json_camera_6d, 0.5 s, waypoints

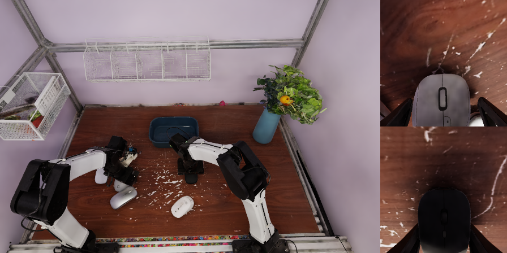R 4 204 956, 2 52 85, 100 -4 0, 58. L -284 225 931, 7 52 85, 92 30 -26, 88. Camera 886, 0 -63 -77
{"right": {"position": [0.004, 0.204, 0.956], "rotation": [-0.035, -0.854, 0.520, 0.999, -0.041, 0.001], "gripper": 0.058}, "left": {"position": [-0.284, 0.225, 0.931], "rotation": [0.392, -0.802, 0.451, 0.917, 0.301, -0.262], "gripper": 0.088}}

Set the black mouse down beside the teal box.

{"right": {"position": [0.002, 0.200, 0.956], "rotation": [-0.026, -0.862, 0.506, 1.000, -0.026, 0.006], "gripper": 0.016}, "left": {"position": [-0.285, 0.225, 0.931], "rotation": [0.393, -0.801, 0.452, 0.917, 0.304, -0.258], "gripper": 0.088}}
